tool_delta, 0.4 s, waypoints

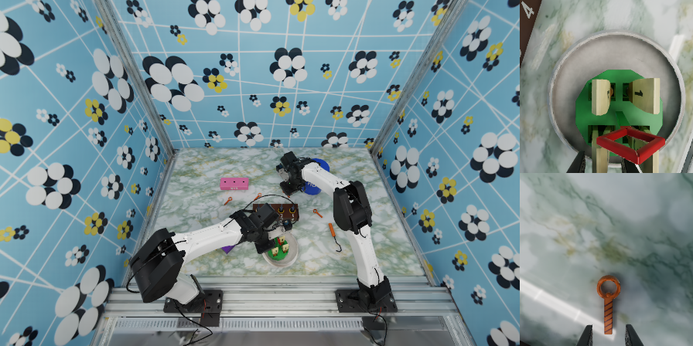R 131 850 564, -12 98 18, 85 0 53, 24. L 35 802 303, 38 91 13, 31 0 -95, 27. Camera 884, 0 78 62, 100 1 0

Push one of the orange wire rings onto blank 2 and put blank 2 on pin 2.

R496502517499499501501 L499498515499499500501
